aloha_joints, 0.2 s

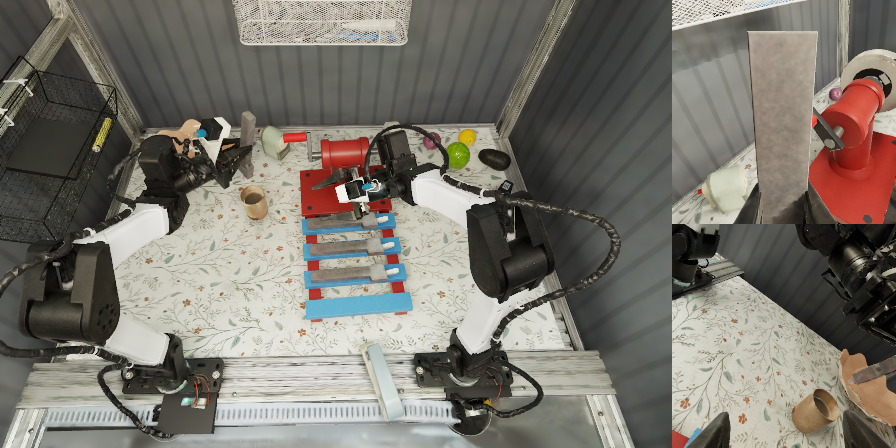R joints 21 99 66 -12 -74 -78, 298 -15 215, -18 97 -18, 81 25 53, 61. L joints -5 86 49 30 40 15, 422 155 260, 70 -71 -11, -72 -67 -18, 24. Camera -177 -38 863, 54 -1 -84, -2 -100 -1
[-0.092, 1.495, 0.848, 0.523, 0.692, 0.259, 0.25, 0.363, 1.730, 1.151, -0.216, -1.295, -1.356, 0.63]

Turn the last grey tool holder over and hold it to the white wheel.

[-0.091, 1.446, 0.703, 0.717, 0.886, 0.332, 0.00, 0.402, 1.807, 1.237, -0.124, -1.268, -1.268, 0.63]
